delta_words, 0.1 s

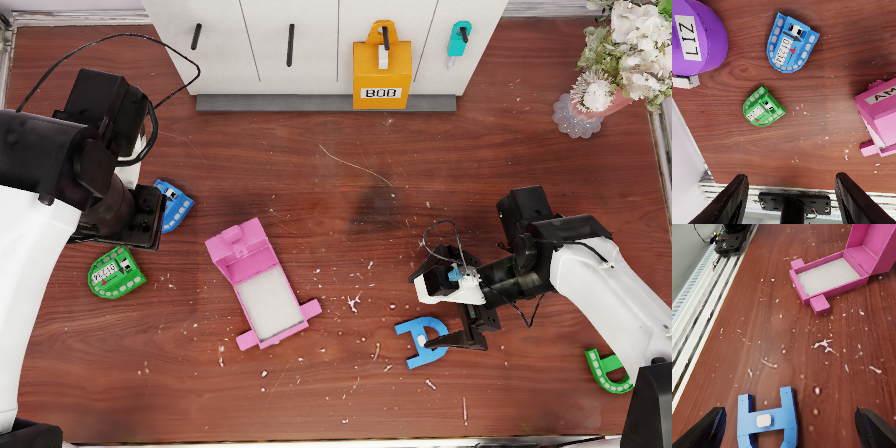R 131 775 69, -79 56 -26, -16 21 96, 89. L -254 654 158, -15 99 1, 98 15 -11, 61. Camera 859, 1 97 24, 100 -1 0

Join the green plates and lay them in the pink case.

R right 32 up 12 near 13 tipnear 18 cw 22 tipright 7 open 1 L left 62 down 16 near 12 tipnear 8 cw 23 tipleft 2 open 1
